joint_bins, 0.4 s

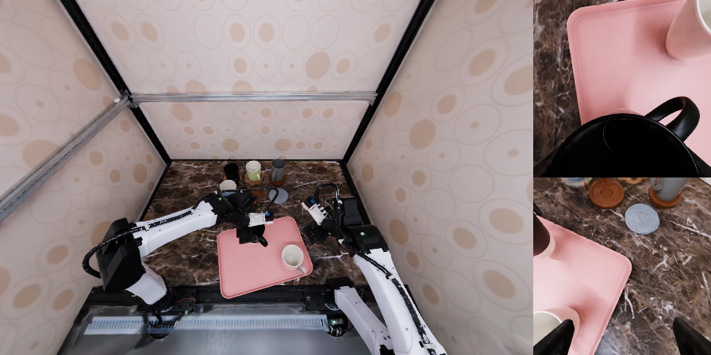R joints 6 49 48 -52 -17 -29, 226 -233 188, 53 35 -77, 62 -78 7, 95. L joints -48 98 74 -46 15 34, 224 -15 122, 3 -43 -90, -100 -8 0, 87. Camera -61 -58 798, 64 -1 -77, -1 -100 0

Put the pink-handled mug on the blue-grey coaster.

166 93 121 102 146 155 255 143 145 151 125 124 119 190
